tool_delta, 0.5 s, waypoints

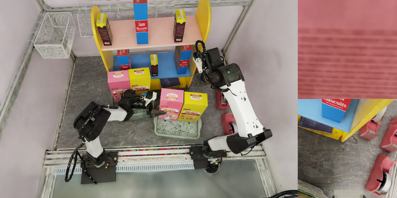R 244 669 473, 2 83 56, 91 -24 33, 22. L 66 795 383, 99 -3 -10, -10 -1 -100, 84. Camera 992, -1 88 47, 100 2 0

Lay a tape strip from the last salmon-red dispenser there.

R447403387533525468494 L500500500500500500501
